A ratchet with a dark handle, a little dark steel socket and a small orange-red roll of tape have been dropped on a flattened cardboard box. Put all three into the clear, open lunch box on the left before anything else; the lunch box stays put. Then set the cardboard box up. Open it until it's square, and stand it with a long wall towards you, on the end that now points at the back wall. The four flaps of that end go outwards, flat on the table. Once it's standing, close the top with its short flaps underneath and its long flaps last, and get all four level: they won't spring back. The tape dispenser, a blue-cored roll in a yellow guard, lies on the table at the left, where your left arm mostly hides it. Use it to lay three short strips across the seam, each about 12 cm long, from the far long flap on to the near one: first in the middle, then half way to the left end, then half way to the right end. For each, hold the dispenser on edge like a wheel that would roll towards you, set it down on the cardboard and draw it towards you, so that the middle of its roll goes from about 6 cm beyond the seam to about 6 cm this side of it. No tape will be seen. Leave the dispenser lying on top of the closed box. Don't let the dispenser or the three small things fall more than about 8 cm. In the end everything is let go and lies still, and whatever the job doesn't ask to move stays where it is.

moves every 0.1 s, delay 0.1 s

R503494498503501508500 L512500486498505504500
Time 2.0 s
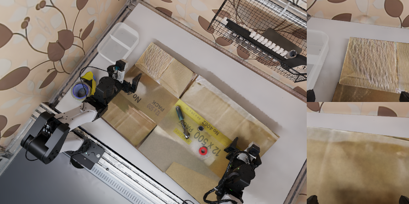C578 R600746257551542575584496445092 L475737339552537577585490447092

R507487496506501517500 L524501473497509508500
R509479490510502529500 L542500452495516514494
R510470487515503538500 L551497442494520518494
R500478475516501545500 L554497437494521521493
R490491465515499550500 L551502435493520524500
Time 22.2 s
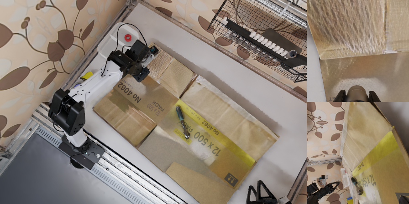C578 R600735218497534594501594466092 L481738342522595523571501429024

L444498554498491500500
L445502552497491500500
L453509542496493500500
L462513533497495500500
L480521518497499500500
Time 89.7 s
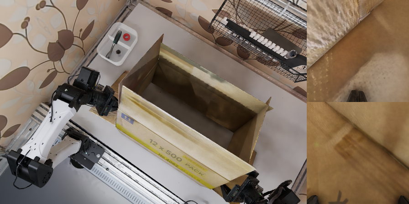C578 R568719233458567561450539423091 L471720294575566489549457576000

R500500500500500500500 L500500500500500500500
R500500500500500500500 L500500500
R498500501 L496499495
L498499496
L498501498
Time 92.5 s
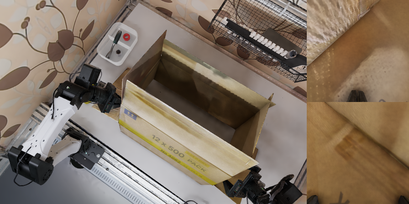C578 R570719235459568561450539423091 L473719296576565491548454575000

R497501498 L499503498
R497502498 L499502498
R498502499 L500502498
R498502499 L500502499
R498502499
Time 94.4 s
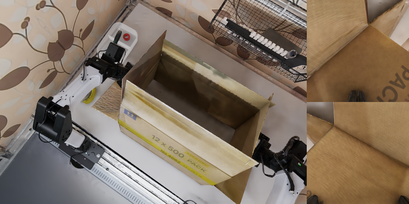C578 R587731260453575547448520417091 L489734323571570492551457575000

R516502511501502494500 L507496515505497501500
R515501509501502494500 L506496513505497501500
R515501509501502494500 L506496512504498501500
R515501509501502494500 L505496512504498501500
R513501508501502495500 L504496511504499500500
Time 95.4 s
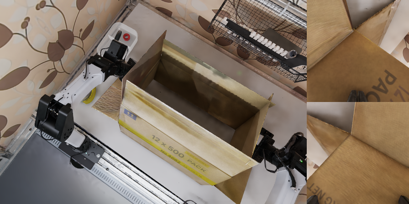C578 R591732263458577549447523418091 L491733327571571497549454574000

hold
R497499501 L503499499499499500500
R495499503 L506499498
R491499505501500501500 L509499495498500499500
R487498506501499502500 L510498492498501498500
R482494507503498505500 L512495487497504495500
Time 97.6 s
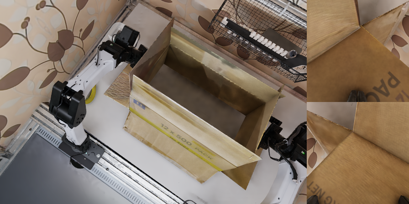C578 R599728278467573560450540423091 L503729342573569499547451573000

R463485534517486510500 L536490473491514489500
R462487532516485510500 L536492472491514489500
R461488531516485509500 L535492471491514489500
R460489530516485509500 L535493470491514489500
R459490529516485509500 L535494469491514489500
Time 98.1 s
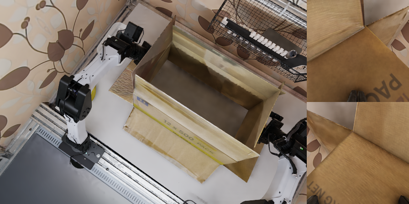C578 R602731283469571563452545425091 L506732347572569498548452573000

R458493528515485509500 L535497468491514489500
R457496526515485509500 L534500467491514490500
R456499524514485510500 L533503466490514490500
R455502523513485510500 L533505465490514491500
R454505522512485511500 L531508463489513491500
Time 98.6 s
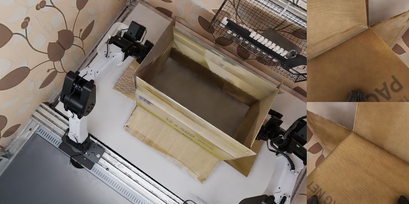C578 R604736287471569566453550427091 L508738350572569498548452574000

R453506521512485511500 L531508462489513491500
R455508518511486510500 L528510463490512492500
R457510514510487510500 L525512465491511493500
R459513510508489509500 L521515467491510495500
R462516507506490509500 L517517469492508496500
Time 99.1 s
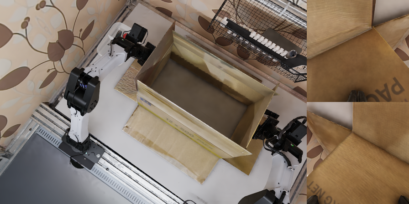C578 R605744287472568568454552428091 L508745350571570496548455575000

R466513506506492508500 L515515472493507496500
R470513505505493506500 L513514476495506497500
R476509506504494505500 L513512482497505497500
R480510505502495503500 L510512486498504498500
R485509505502497502500 L508510490500503498500
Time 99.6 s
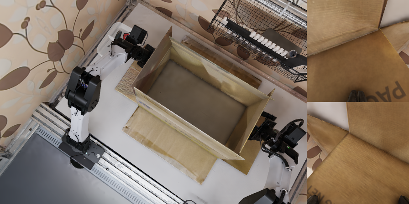C578 R604746287471566569453554429091 L507747349571571495548457576000

R490508504502498501500 L506509494501502499500
R497506502502499500500 L500507500502501499500
R505504499502499498500 L494505505502500500500
R504504499 L495505505
R504504499 L494506503
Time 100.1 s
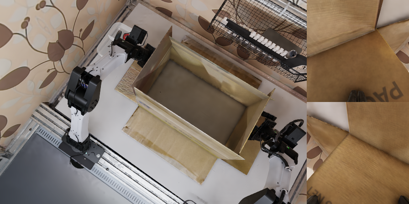C578 R605747287472566570453554430091 L508747350572570497548455575000

R502503500 L495506500
R501502500 L495507500
R501502500 L495507500
R502502500 L495507500
R501502500 L495507500
R500503499 L495506500
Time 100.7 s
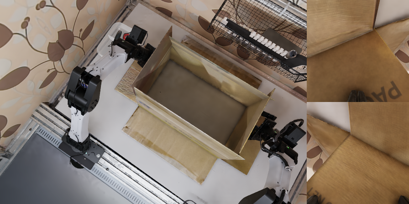C578 R605747287472566570455555430091 L508747351572570497548454574000

R500502498 L496505499
R499502498 L497504499
R499501498 L499502499
hold
hold
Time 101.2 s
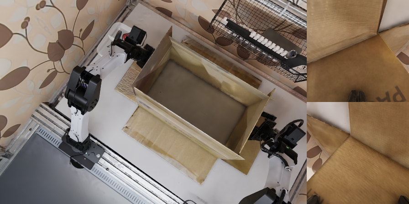C578 R605747287472565570455556430091 L507748350571570496549455575000

hold
hold
R498489487498501500460 L489488492503500500500
R495479473496501500460 L478476484505500499500
R486460454493502499460 L467455469510499498500
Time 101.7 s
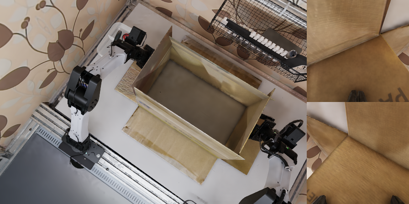C578 R604749284470567569454553429052 L504751347570572495550457576000

R479438443493502497460 L465427462516499495500
R477430447497499491460 L475416470526505495500
R477438455500495486476 L485419482531511496500
R482460471505489480494 L495436497535518499500
R488477484509484475500 L498451502535522503500
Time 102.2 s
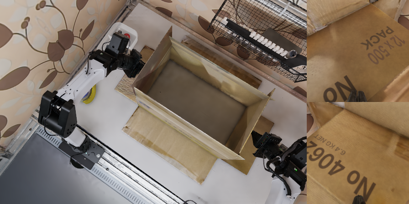C578 R597726267476569569461558428000 L494726337573567509551437558000

R494481495514480470500 L502450508538525504500
R498477502519478465500 L504442509542527503500
R500468506523476462500 L505439509544528503500
R500462508526475461500 L504439507544528503500
R499460509527474461500 L504438506544528503500
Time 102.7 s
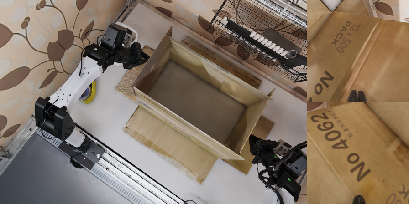C578 R595723266480563575502576436000 L495710342574565516565424508000

R498461509527474461500 L504438506544529504500
R498462508527474461500 L508440504544529504500
R498461508528474461500 L512445504543528505500
R497461507527475463500 L534454497541525510500
R496462506526477464500 L555460490540522516500
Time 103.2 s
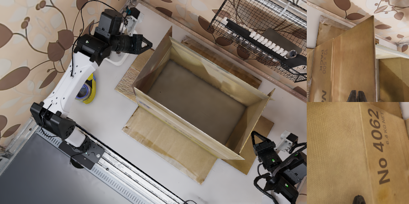C578 R595716268478549584549580466000 L498689347578558524562439451000

R495465505522481470500 L564473484535518516500
R494469503518485475500 L557486485531513515500
R495474502513490483500 L527515495520505511500
R496478500510494488500 L507533504513500507500
R497480500507496492500 L502531512508498502500
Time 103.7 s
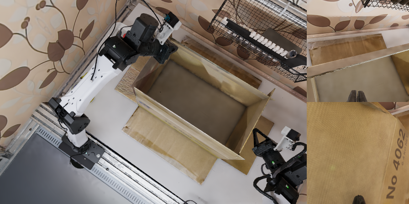C578 R594712270473541587571570489000 L519693340571565526557468424000

R498481499506498494500 L506511514508499498500
R498482499505499495500 L512503520506500497500
R498482499505499496500 L516504525505500498500
R499484499504499496500 L520506531504500499500
R500500500500500500500 L500500500500500500500
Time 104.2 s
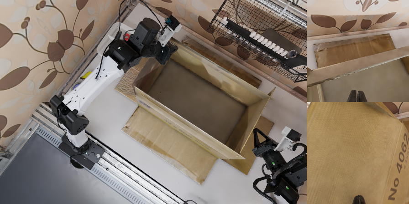C578 R593708270473538588574567493000 L521693343572562530557471423000

R500500500500500500500 L500500500
L493502491
L496501494
L496500494
L496500494
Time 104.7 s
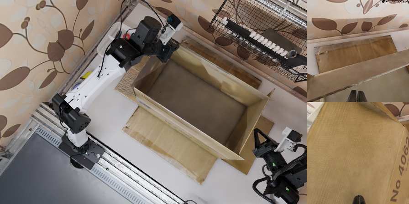C578 R593708269473538589574567494000 L522694345573561531557472423000

R501500501 L499496483498492501500
R501499502500501500500 L502492472499484501500
R501499502 L506496465500476499500
R501499502 L511501459499472498500
L510510475498474498500
L507519495496476499500
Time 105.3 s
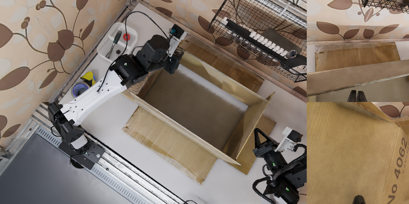C578 R594708270474538589574566494000 L528690333568556547569474433000

L503520513495482501500
L505515524497487501500
R500500500500500500500 L500500500500500500500
L500500500
L496500497
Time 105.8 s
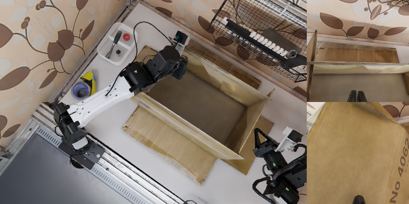C578 R594708270474538589574567494000 L529695334563559551575472440000

L496501498
L496501498
L496501498
L496494498
L496487498
L496478498
L498468499
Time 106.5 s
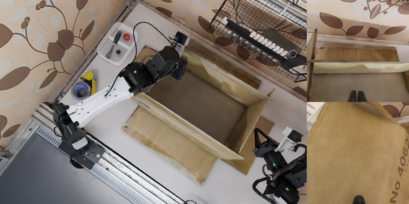C578 R594708270474538589574567494000 L528695333561561550576473441000

L502465501
L502471502
L502483501
L502489502
L503490502
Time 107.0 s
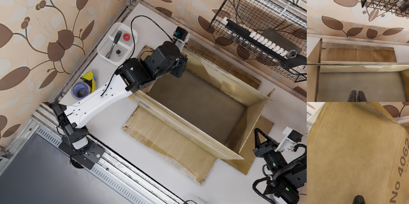C578 R594708270474538589574567494000 L527688333561562550576474441000

L504488502502500497500
L505485503503500496500
L505485503503500496500
L505486503503500496500
L504490502502500497500
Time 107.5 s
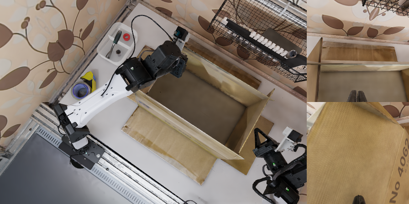C578 R594708270474538589574567494000 L528687333561561550576473441000

L503494502
L502497501
L502498501
hold
hold
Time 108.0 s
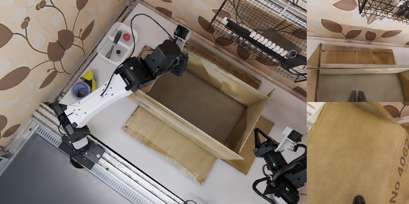C578 R594708270474538589574567494000 L528685334562560551575473440000

hold
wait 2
L509499491502497498500
L518499483504494496500
L530501473507489493500
L538506464508486491500
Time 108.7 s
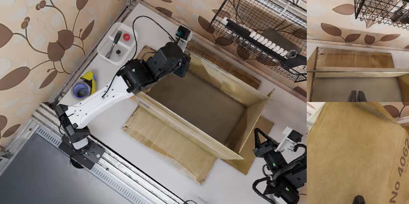C578 R594708270474538589574567494000 L533684330562555555576473441000

L528517475506487493500
L515526492503488494500
L505530510501490497500
L503528517501492498500
L507516520501495498500
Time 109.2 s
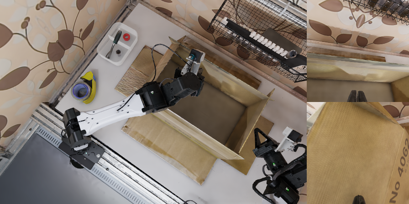C578 R594708270474538589574567494000 L543692322561549562579472445000

L509510524500496499500
L511506526500497499500
L513501526
L512500523
L513500522
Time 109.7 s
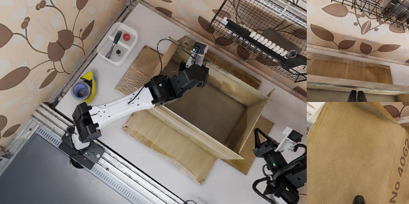C578 R594708270474538589574567494000 L548694332559547565580470449000

L513503521
L513506521498501503500
L508501514498502504500
L502496507498503504500
L490479491498505504500
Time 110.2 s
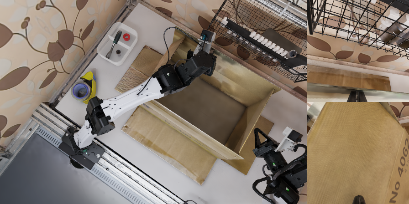C578 R594708270474538589574567494000 L554692341560546566580469448000

L483464479498506503500
L467462477497509503500
L453462477495512502500
L429470487493516500500
L412478498491519497500
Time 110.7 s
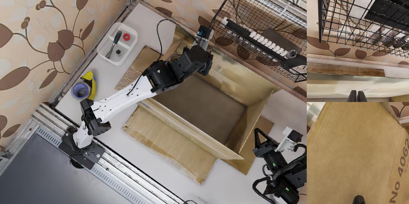C578 R594708270474538589574567494000 L543681336566549557575468442000

L406491504489522497500
L412495503488526495500
L424501495488530494500
L429510486486533495500
L455535472486530491500
